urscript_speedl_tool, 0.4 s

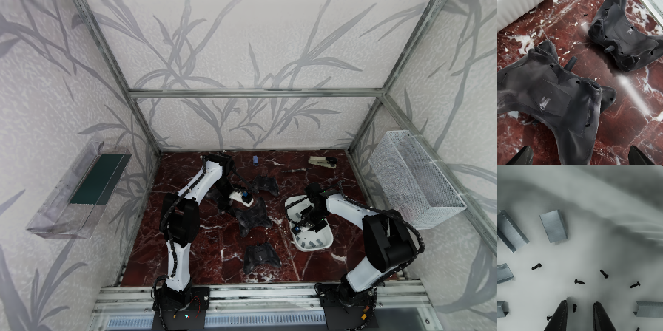R 266 887 350, -12 99 -3, -54 -4 84, 20. L -39 780 388, 44 83 -33, -54 -5 -84, 76. Camera 912, 0 79 62, 100 0 0

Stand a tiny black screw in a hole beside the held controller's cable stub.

speedl(in_tool([0.001, -0.001, 0.000, 0.01, 0.01, -0.01]), a=5) # right
rq_move(199) # right
speedl(in_tool([0.000, 0.000, 0.000, 0.00, 0.00, 0.00]), a=5) # left
rq_move(45) # left
